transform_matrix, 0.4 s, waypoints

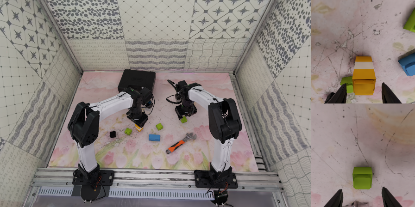R 333 -172 50, -1 0 -100, 37 -93 0, 58. L 275 93 71, -2 2 -100, -63 -78 0, 52. Camera -160 -33 898, 57 3 -82, 2 -100 -2
right matrix: 0.931 0.366 -0.009 0.333 0.366 -0.931 -0.004 -0.172 -0.010 0.000 -1.000 0.050; gripper: 0.058
left matrix: 0.776 -0.630 -0.018 0.275 -0.630 -0.776 0.015 0.093 -0.024 -0.001 -1.000 0.071; gripper: 0.052

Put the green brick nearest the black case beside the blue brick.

right matrix: 0.931 0.366 -0.010 0.333 0.366 -0.931 -0.004 -0.172 -0.010 0.000 -1.000 0.050
left matrix: 0.817 -0.576 -0.020 0.249 -0.575 -0.818 0.014 0.132 -0.025 0.000 -1.000 0.126
